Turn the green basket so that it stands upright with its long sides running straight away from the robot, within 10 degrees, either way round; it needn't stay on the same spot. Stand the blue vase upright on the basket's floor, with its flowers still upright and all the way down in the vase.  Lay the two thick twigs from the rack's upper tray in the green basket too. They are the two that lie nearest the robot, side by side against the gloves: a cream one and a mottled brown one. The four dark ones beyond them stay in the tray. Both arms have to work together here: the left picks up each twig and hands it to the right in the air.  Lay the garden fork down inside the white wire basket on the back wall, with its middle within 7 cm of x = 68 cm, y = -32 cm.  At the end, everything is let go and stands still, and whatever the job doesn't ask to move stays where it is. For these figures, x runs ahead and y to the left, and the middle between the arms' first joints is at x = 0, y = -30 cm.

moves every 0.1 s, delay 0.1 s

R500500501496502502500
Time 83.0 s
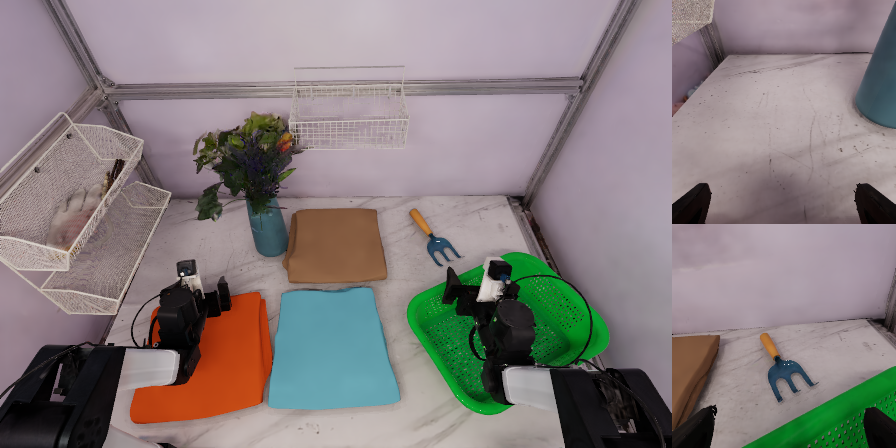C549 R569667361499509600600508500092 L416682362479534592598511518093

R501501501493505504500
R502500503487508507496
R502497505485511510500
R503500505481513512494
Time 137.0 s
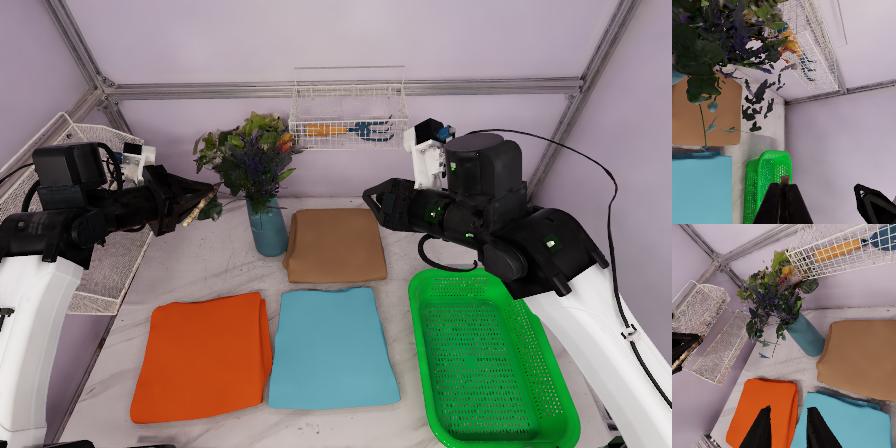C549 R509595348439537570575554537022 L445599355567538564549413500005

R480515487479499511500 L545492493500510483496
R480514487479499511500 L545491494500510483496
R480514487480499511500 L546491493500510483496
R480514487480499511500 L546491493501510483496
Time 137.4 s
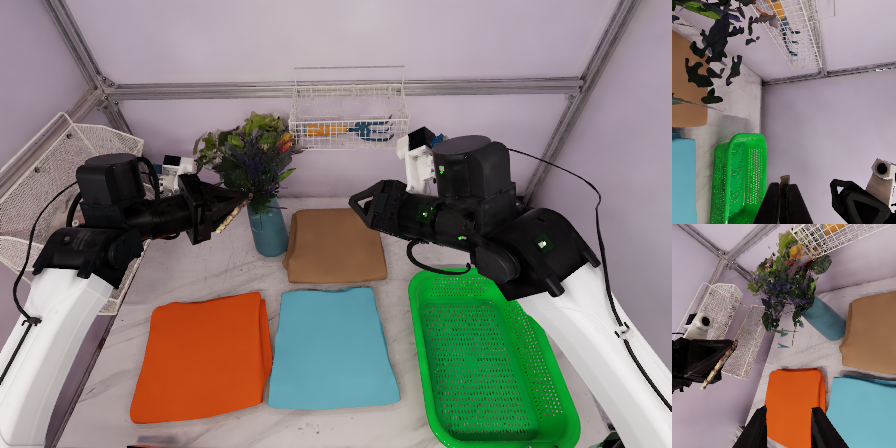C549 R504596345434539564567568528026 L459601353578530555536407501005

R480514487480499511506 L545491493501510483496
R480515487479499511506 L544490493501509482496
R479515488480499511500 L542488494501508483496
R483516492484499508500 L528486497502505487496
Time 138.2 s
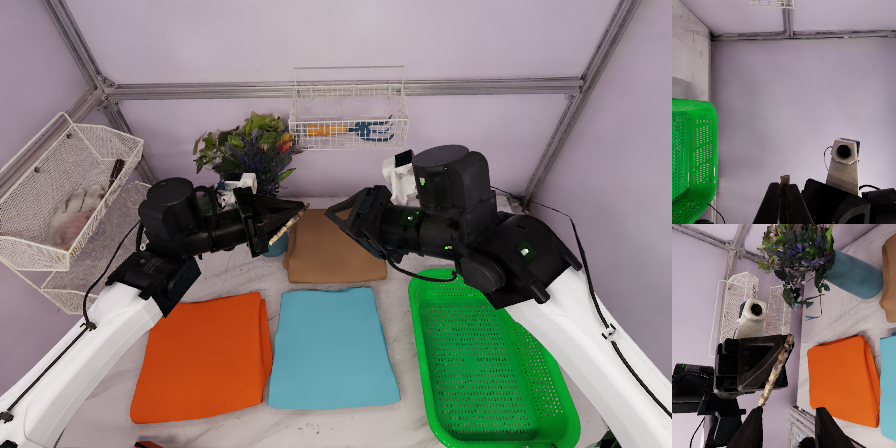C549 R495597338425538554550587507031 L481601346591510539510401502005

R482513490484499509505 L507499506501501496496
R484510491485499509500 L502500507
R486510492487499508500 L501501506
R489509493489499506500 L501503506
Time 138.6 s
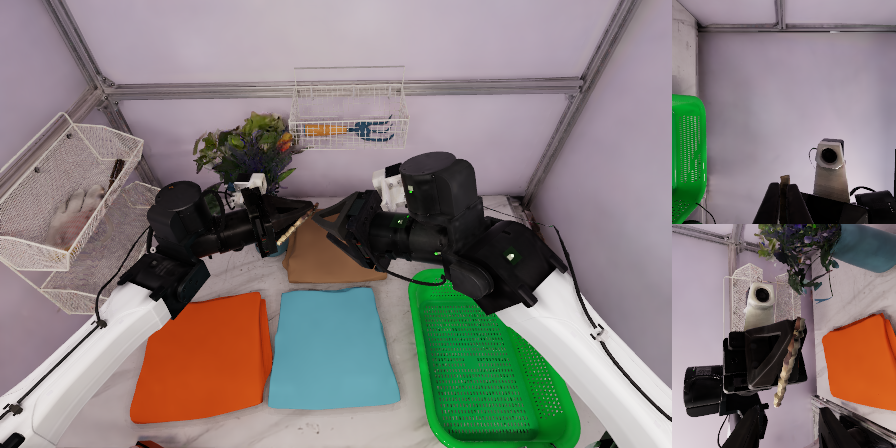C549 R490598336422537550541591496035 L484600346592506538506400501005

R489509492490499505500 L501504506
R489507491491499505500 L501504505
R489509491490498505500 L500503503
R491509492492498504500
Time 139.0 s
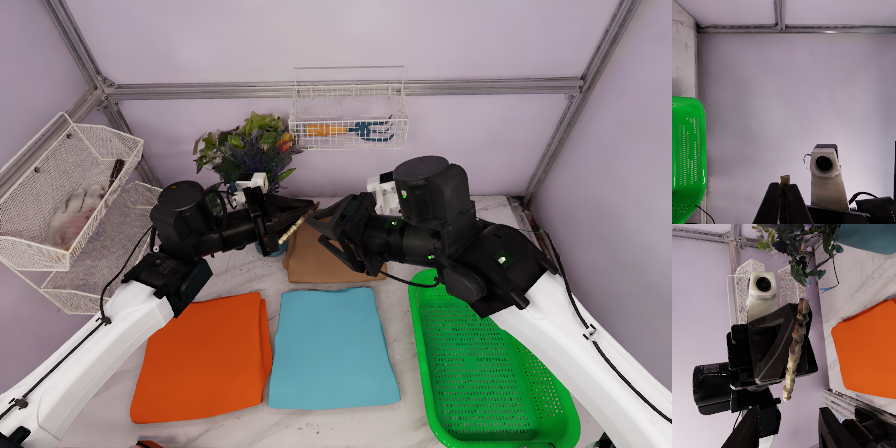C549 R488599334420536548535593489035 L484601347593505538505400501005

R495508494494499503500
R496507495496499501500
R498506495497499501500
R498505495497498500500
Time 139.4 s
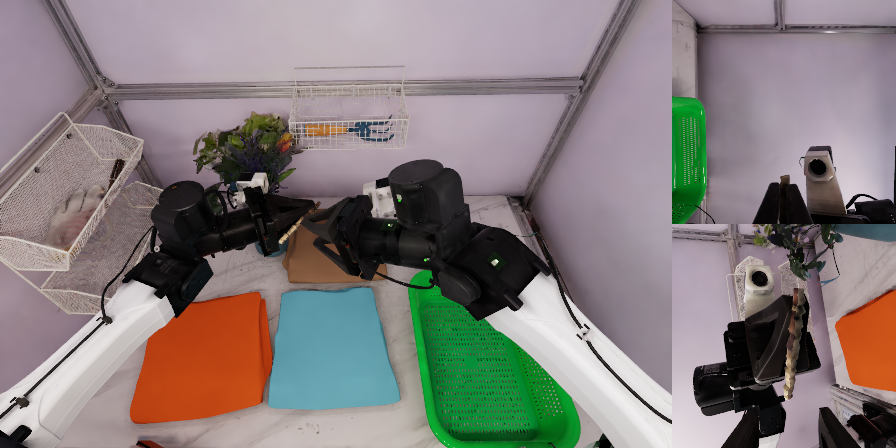C549 R486600334419535546532594485035 L484601347593505538505400501005

R498506495
R498505495
R499505497
R500504498
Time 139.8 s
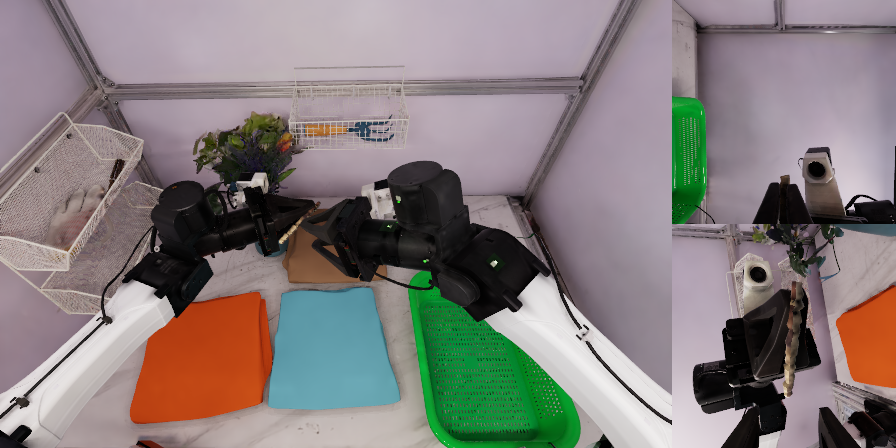C549 R486600333418535545532594484035 L484601347593505538505400501005

R501503499
R501503499
R501502500
hold
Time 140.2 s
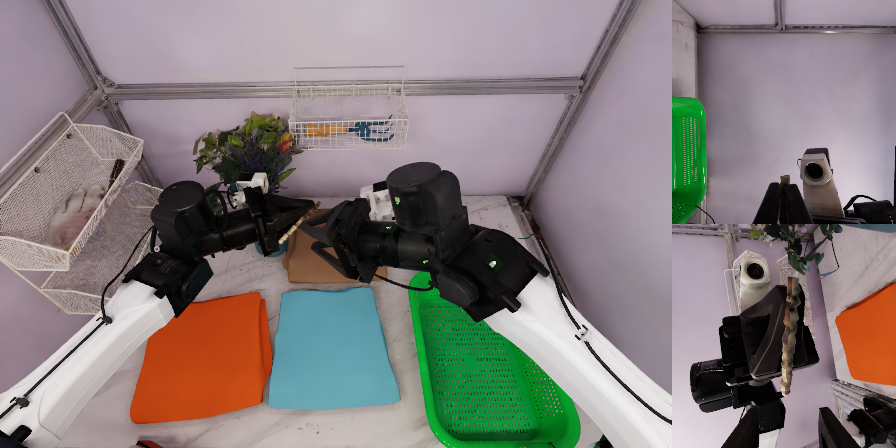C549 R485600333418536544532593484035 L484601347593505538505400501005

hold
hold
hold
hold
hold
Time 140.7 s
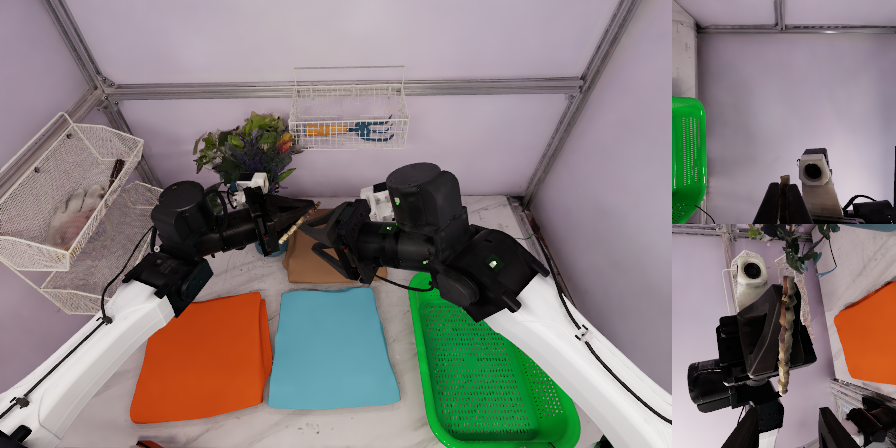C549 R486601333418536544532593483035 L484601347593505538505400501005

R493502504
R485504506
R480505509
R477506512
R478503514
R482498513503502502500
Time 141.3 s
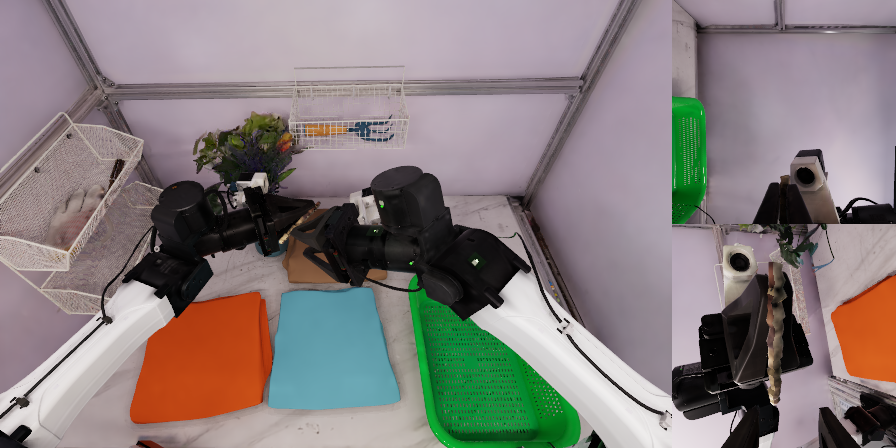C549 R481604333418539541534592482035 L484601347593505538505400501005

R485494511503502503500
R486493511504502503500
R486494512503502502500
R485496512503502502500
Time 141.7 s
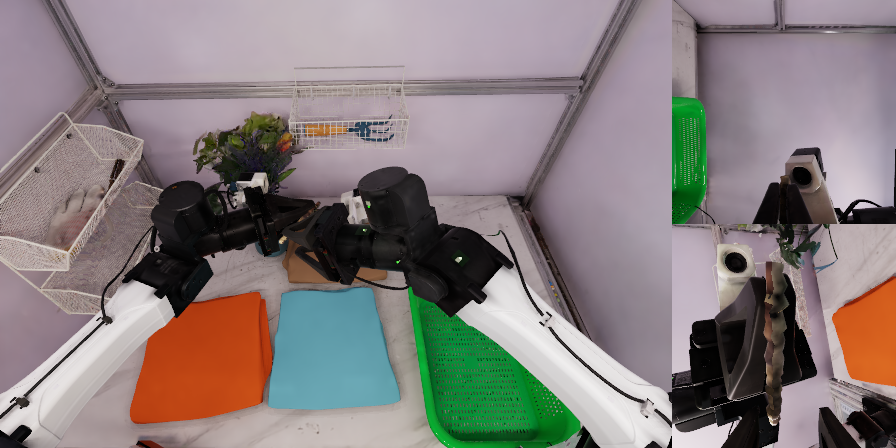C549 R478605334418538542534592482035 L484601347593505538505400501005

R486497511502502502500
R489497509502502502500
R492495508502502502500
R494494508502502502492
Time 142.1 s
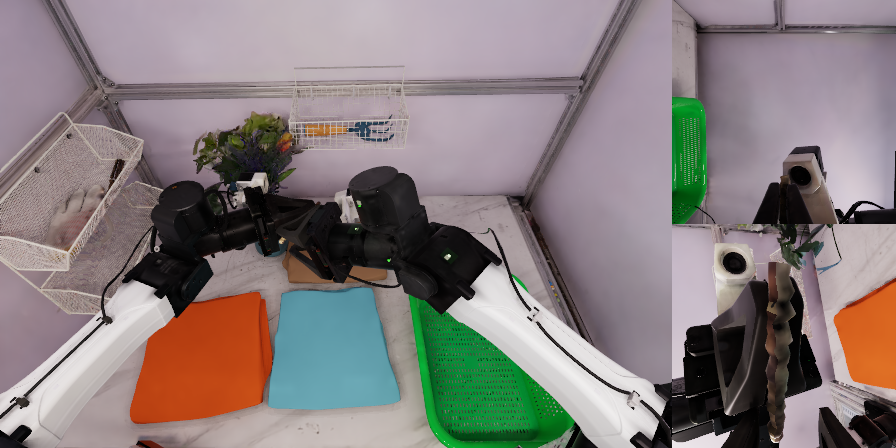C549 R476606335418538542534592482035 L484601347593505538505400501005

R494494507502502502492
R494495507502502502484
R494496506502501501484
R496498505502501501485
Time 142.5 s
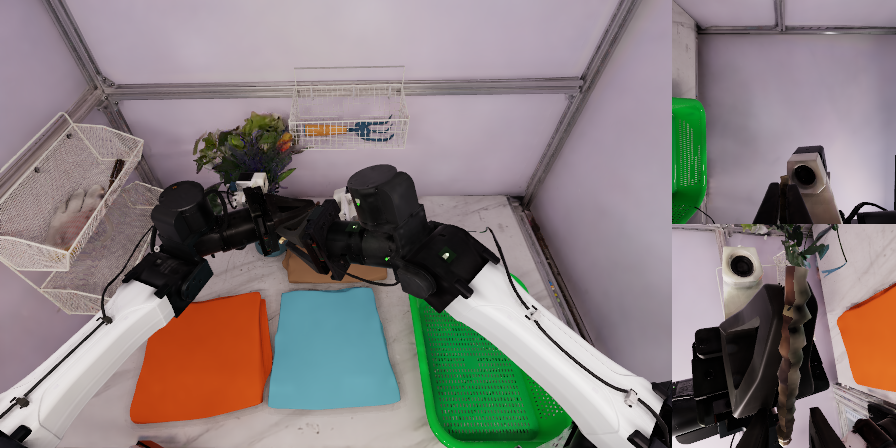C549 R475604336418537543533593483020 L484601348592505538505400501005

R498500504501501500489
R499501502501501500492
R500500501501500500494 L502500498
R500500501502500500495 L502500498
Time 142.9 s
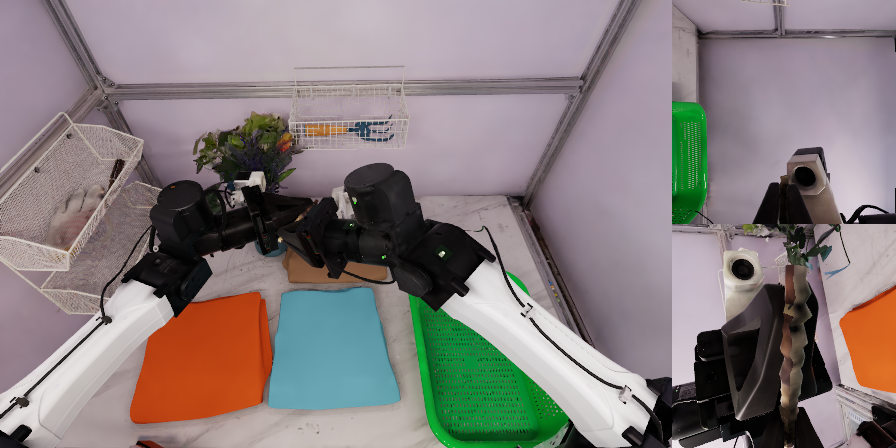C549 R475604337418536544532593482005 L484601348592505540506400500005

L502501497
L502501497
L502501497
L502501497
L502501497
L502501497
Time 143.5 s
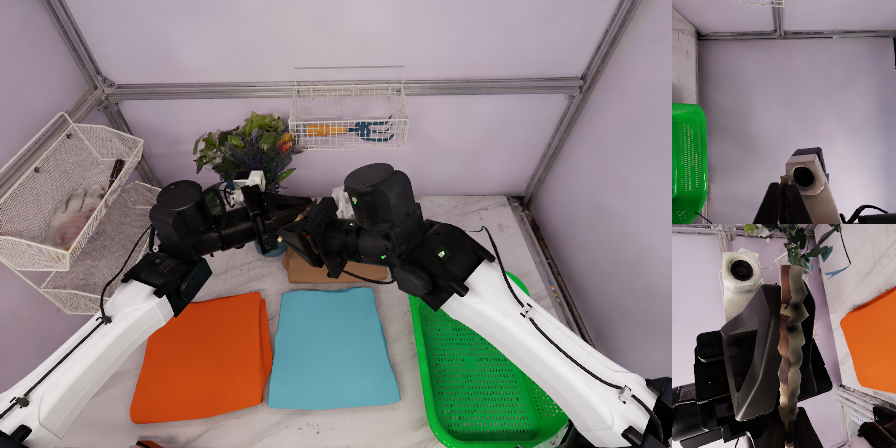C549 R475604337418536544531593482005 L483600349592505540506400499005

L503501497
L503501497
L502501497
L502501497
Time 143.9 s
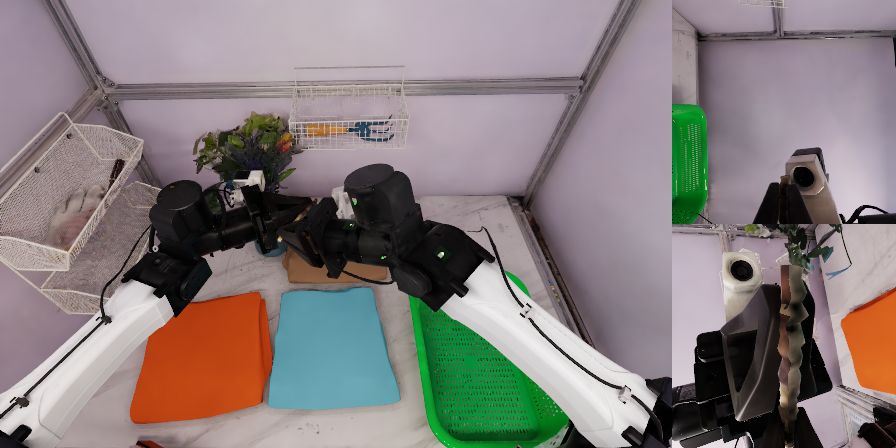C549 R474604337418536544531593483005 L483600349591505540506400499005

L502501497
L502501497
L502501497
L502501498
L502501498
L502501498498501500517
L502501498498501500517
L502500498500501500513
R499496498496500502496 L495496505504497500500
R499495498495500503496 L491495510505494500500
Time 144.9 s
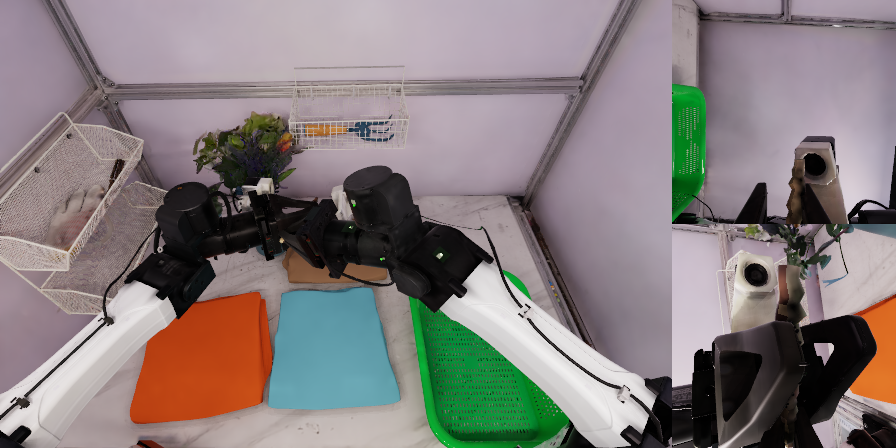C549 R475606338419537546535593487005 L486602346594507534505400506021

R499495498495500503496 L491495509505495500500
R499495498496500503496 L478495511505495501500
R499496498496500503496 L464495512505495501500
R500496498497500502496 L461495512504495501500
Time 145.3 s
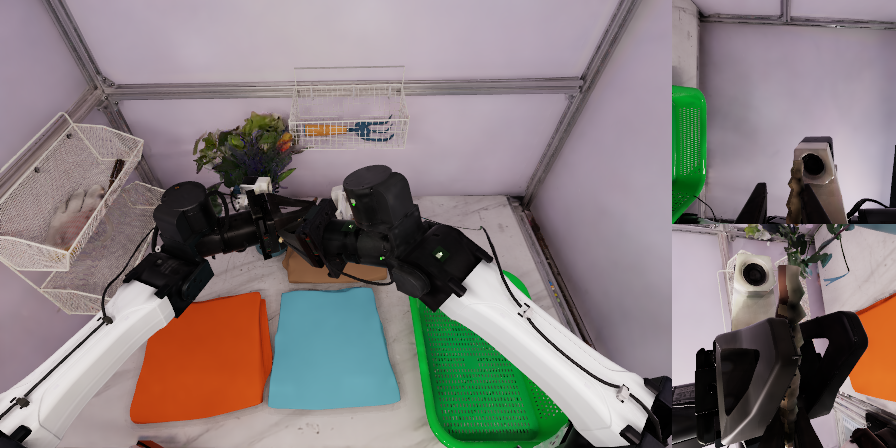C549 R475605338419536545534593486005 L483602347593507535506400505021

R509504497498499498496 L460493507505495505500
R518514496497498494496 L462492502506495509500
R525521494497498490496 L459488501507494511500
R536529491497497486496 L460484501509493513500
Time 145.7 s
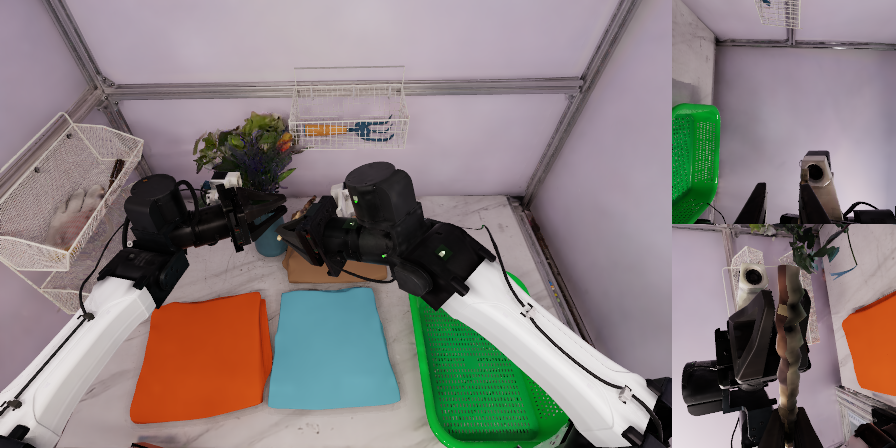C549 R475604338417536544532593485005 L470602352590511542510401504021

R543533488497496484496 L464486499508493514500
R547537485497494482496 L467490499507493515500
R537533486497495484496 L476495499505495512500
R536535485496494484496 L475497501504494512500
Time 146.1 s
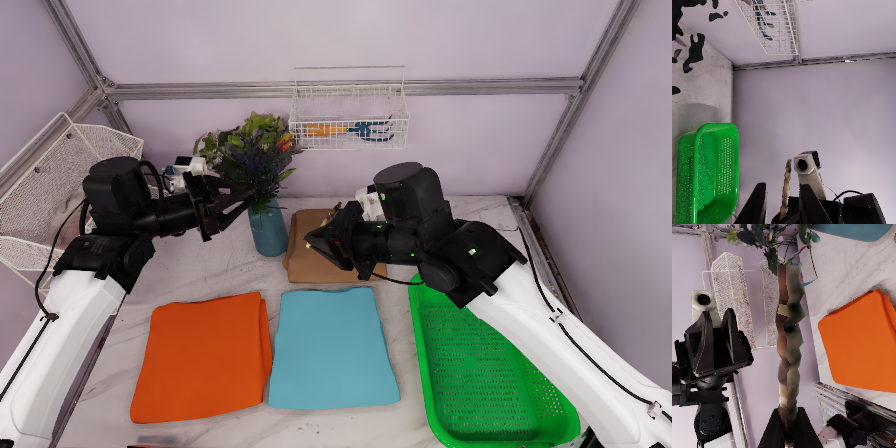C549 R486608337421544542541590484005 L459598353585518550522402498021

R537538484495493483496 L473499503504493513500
R544542484495493481496 L467497506505492515500
R537535484496494484496 L473499507504493512500
R537535481496494484496 L472502508503492513500
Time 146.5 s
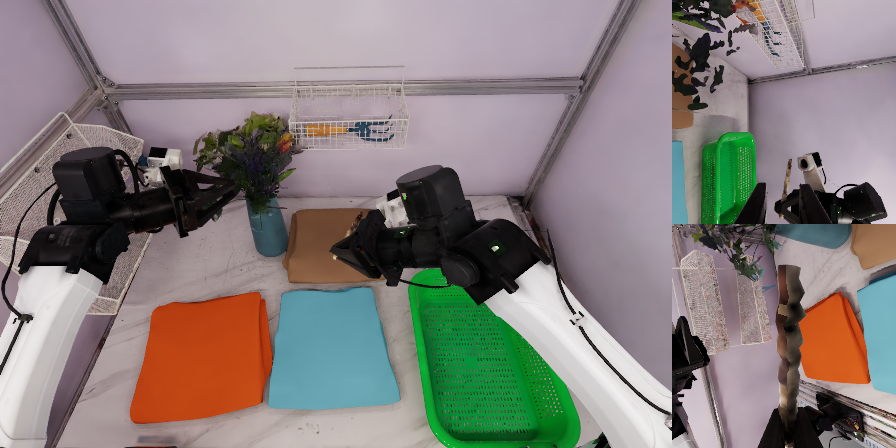C549 R496615335426554539552584483005 L452595353580524555532406495021

R539536479495493484496 L470503509502491514500
R545539480495493482496 L464500511504489516500
R537533482495494485496 L471500509504491513500
R536534479495493485496 L470502508503491513500
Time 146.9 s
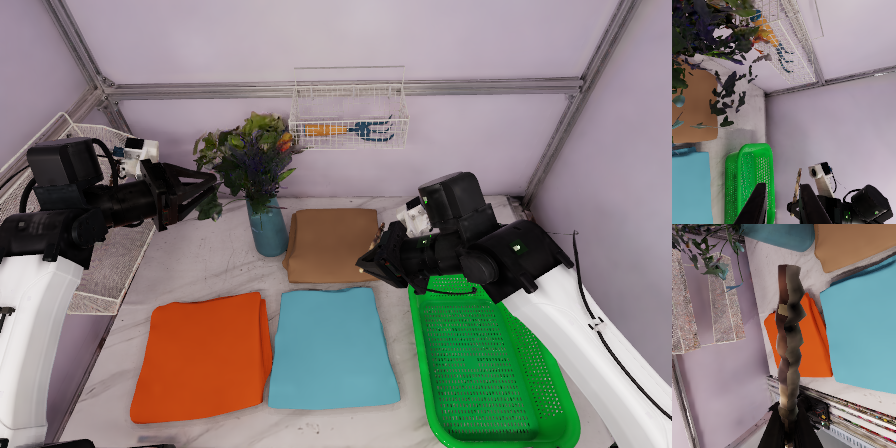C549 R507621333431563536562577483005 L444594355573531562543410494021

R538536477494493484496 L468502509503491514500
R545539477494493483496 L462499511504489516500
R536532478495494486496 L470500509503491513500
R536533476495493486496 L470501508503491514500
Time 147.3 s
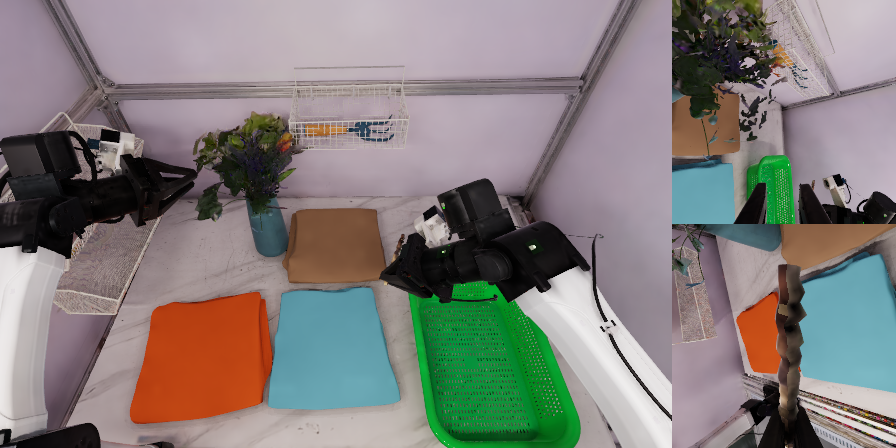C549 R517628331438572532571569484005 L436593357564536568553415495021

R537533475495493485496 L467501508503491515500
R543537474495493483496 L460500510503489516500
R536532477495495485496 L467500509503491514500
R536533475495494485496 L467502508502491514500
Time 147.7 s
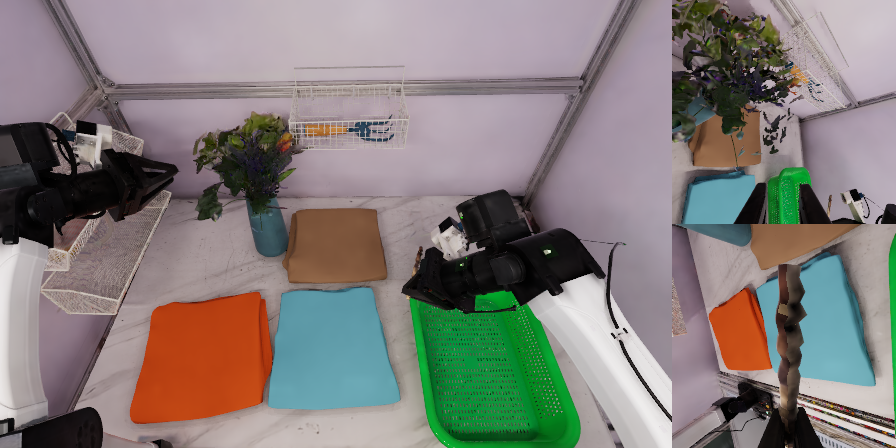C549 R526634328445578529578561486005 L428592358555540574563422496021

R538534474495494484496 L464502509502491515500
R544538473495494482496 L458501510503490516500
R536531475495495485496 L465502508502491514500
R535531473495494485496 L465504508501492514500
